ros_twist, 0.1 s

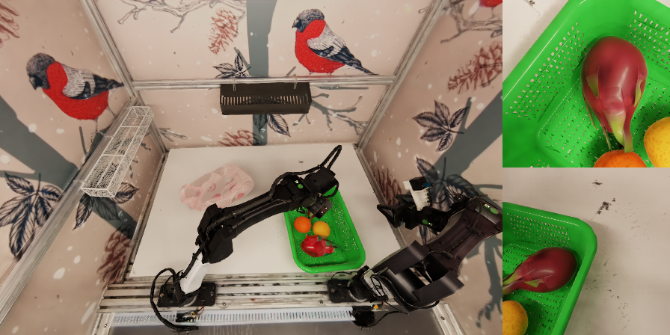R 215 -398 269, 74 40 -54, 42 -90 -10, 92. L 278 -159 209, 44 -38 -81, -74 -66 -10, 93. Camera -110 65 880, 63 0 -78, -2 -100 -2

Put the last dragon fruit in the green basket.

right_twist: {linear: {x: 0.000, y: 0.000, z: 0.000}, angular: {x: 0.00, y: 0.00, z: 0.00}}
right_gripper: {position: 0.093}
left_twist: {linear: {x: 0.000, y: 0.000, z: 0.000}, angular: {x: 0.00, y: 0.00, z: 0.00}}
left_gripper: {position: 0.094}
